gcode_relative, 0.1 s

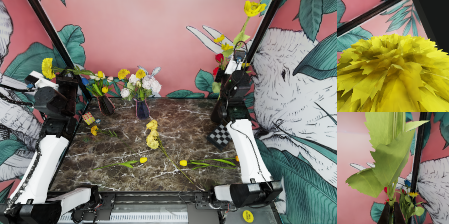R 424 -321 549, 94 -26 20, -27 -96 1, 5. L 377 335 534, 94 20 29, -15 -51 85, 3. Camera -118 -53 882, 63 -2 -77, 0 -100 2

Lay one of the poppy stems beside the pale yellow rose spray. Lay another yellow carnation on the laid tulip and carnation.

T1 G91 G1 X-5.8 Y10.8 Z-2.6 A-0.6 B1.1 C0.2 S0.7
T2 G91 G1 X-14.2 Y-0.8 Z-1.2 A-0.1 B0.4 C0.3 S0.0
